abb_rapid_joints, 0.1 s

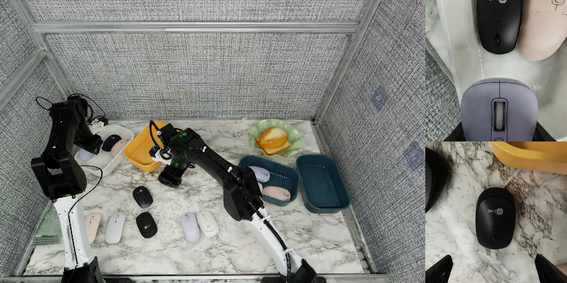R joints 44 148 145 -72 -8 -22, 384 92 73, 9 27 -96, 91 -40 -3, 90. L joints 14 144 143 -81 -7 40, 490 446 98, 10 15 -98, -42 -89 -17, 58. Camera -124 -49 880, 64 -1 -77, -1 -100 0
T_ROB_R: MoveAbsJ [43.6,148.4,145.2,-72.3,-7.5,-22.1], vmax, fine, tool0;
T_ROB_R: g_MoveTo 89.5;
T_ROB_L: MoveAbsJ [13.7,144.0,143.0,-81.0,-7.0,39.6], vmax, fine, tool0;
T_ROB_L: g_MoveTo 58.1;

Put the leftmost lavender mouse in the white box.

T_ROB_R: MoveAbsJ [43.2,148.5,145.9,-70.4,-8.1,-23.8], vmax, fine, tool0;
T_ROB_R: g_MoveTo 90.5;
T_ROB_L: MoveAbsJ [13.9,143.3,142.9,-80.4,-7.2,40.5], vmax, fine, tool0;
T_ROB_L: g_MoveTo 41.3;
